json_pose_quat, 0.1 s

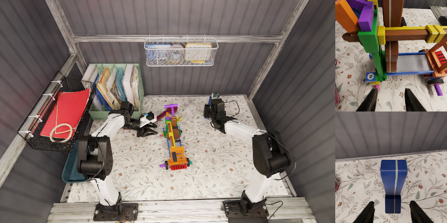R 514 -212 154, 87 -10 -49, -12 -99 -1, 48. L 358 127 161, 5 -86 -51, -100 -5 0, 37. Camera -107 67 894, 63 -1 -78, -2 -100 0
{"right": {"position": [0.514, -0.212, 0.154], "rotation": [0.025, 0.861, -0.053, 0.505], "gripper": 0.048}, "left": {"position": [0.358, 0.127, 0.161], "rotation": [0.341, 0.629, -0.598, 0.361], "gripper": 0.037}}

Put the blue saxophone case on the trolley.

{"right": {"position": [0.524, -0.212, 0.146], "rotation": [0.029, 0.868, -0.051, 0.493]}}
